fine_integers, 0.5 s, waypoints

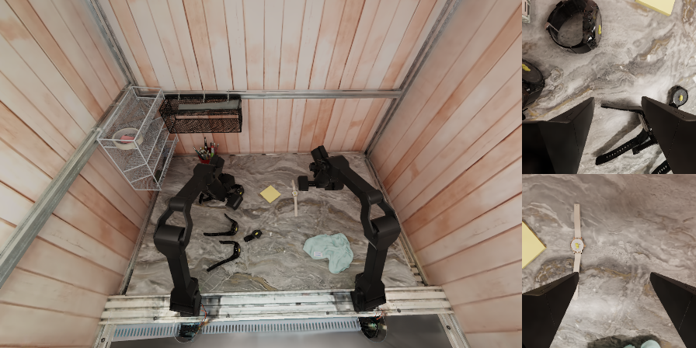R 427 -201 107, 26 2 -97, 1 -100 -1, 86. L 374 192 93, 7 -26 -96, -57 -80 17, 54. Camera -112 57 892, 63 -1 -78, -2 -100 0
42686,-20107,10712,-31011,-114,-4048,8600,37431,19157,9290,27793,-8541,2079,5388

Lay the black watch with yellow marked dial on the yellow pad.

38376,-28311,16116,-30665,-211,-6590,8518,27551,9377,8233,23962,-16255,4197,5814
